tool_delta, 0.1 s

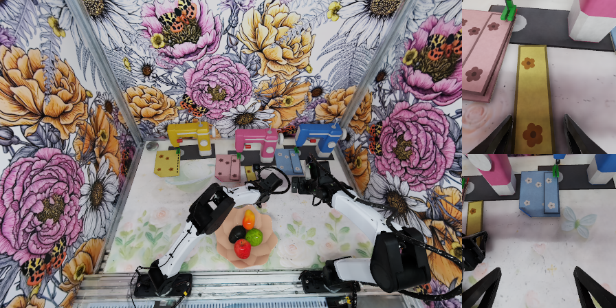R 319 780 493, -3 78 62, 100 3 0, 94. L 122 898 560, -6 70 71, 99 -2 10, 67. Camera 912, 0 76 65, 100 0 0

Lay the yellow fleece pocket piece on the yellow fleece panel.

R500500500 L504501493501501501501
